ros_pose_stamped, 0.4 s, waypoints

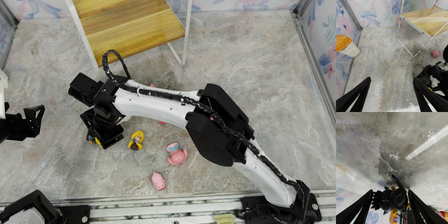R 227 193 26, -9 40 -91, -78 -59 -18, 72. L 252 345 173, 81 -12 -57, -15 -99 0, 92. Camera -41 -4 701, 45 -2 -89, -5 -100 0
right_pose: {position: {x: 0.2267, y: 0.1931, z: 0.0261}, orientation: {x: -0.883, y: 0.420, z: 0.133, w: 0.166}}
right_gripper: {position: 0.0716}
left_pose: {position: {x: 0.2524, y: 0.3447, z: 0.1731}, orientation: {x: 0.884, y: -0.065, z: 0.462, w: 0.033}}
left_gripper: {position: 0.0916}

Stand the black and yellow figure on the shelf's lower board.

right_pose: {position: {x: 0.2323, y: 0.1892, z: 0.0813}, orientation: {x: -0.884, y: 0.372, z: 0.175, w: 0.220}}
right_gripper: {position: 0.0681}
left_pose: {position: {x: 0.2527, y: 0.3443, z: 0.1727}, orientation: {x: 0.885, y: -0.064, z: 0.461, w: 0.033}}
